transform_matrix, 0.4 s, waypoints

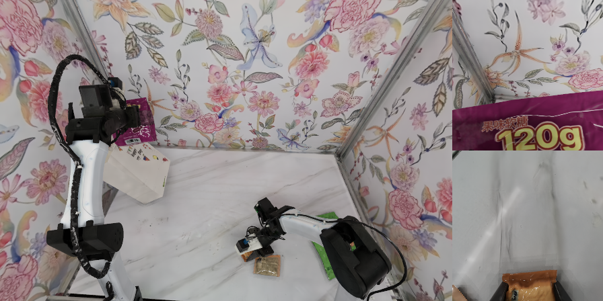R 204 -44 17, -33 57 -75, 87 49 -1, 35. L 515 380 416, 89 9 -45, 9 -100 -1, 57. Camera -44 23 834, 69 3 -72, 5 -100 0
right matrix: -0.364 0.872 -0.328 0.204 0.661 0.490 0.569 -0.044 0.657 -0.010 -0.754 0.017; gripper: 0.035
left matrix: 0.445 0.093 0.891 0.515 0.037 -0.996 0.086 0.380 0.895 -0.005 -0.446 0.416; gripper: 0.057

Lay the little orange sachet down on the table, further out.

right matrix: -0.363 0.872 -0.329 0.204 0.660 0.490 0.570 -0.044 0.658 -0.010 -0.753 0.017; gripper: 0.033
left matrix: 0.480 0.084 0.873 0.518 0.038 -0.996 0.076 0.379 0.876 -0.003 -0.482 0.402; gripper: 0.054
